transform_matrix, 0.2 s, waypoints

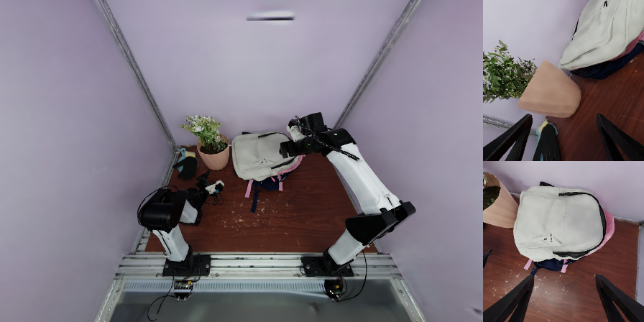R 421 -160 309, 60 17 -78, 26 -97 -1, 86. L 393 226 115, 93 -36 -7, -26 -50 -83, 86. Camera -51 61 790, 64 1 -77, 0 -100 -1
right matrix: 0.755 0.259 0.603 0.421 0.197 -0.966 0.168 -0.160 0.626 -0.008 -0.780 0.309; gripper: 0.086
left matrix: -0.267 -0.257 0.929 0.393 -0.787 -0.497 -0.364 0.226 0.556 -0.829 -0.069 0.115; gripper: 0.086

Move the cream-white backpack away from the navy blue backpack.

right matrix: 0.781 0.233 0.579 0.414 0.186 -0.972 0.141 -0.167 0.596 -0.003 -0.803 0.307
left matrix: -0.457 -0.258 0.851 0.399 -0.827 -0.230 -0.514 0.197 0.328 -0.938 -0.108 0.118
